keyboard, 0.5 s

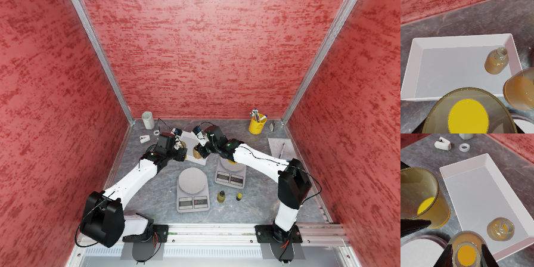R -11 689 494, -58 65 49, 65 -1 76, 26. L -107 701 488, 28 66 69, 92 1 -39, 66. Camera 872, 0 76 65, 100 0 0

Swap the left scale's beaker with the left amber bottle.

R> a15 f13 s68 q2 j1 x14 L> d3 f4 w62 q1 x14
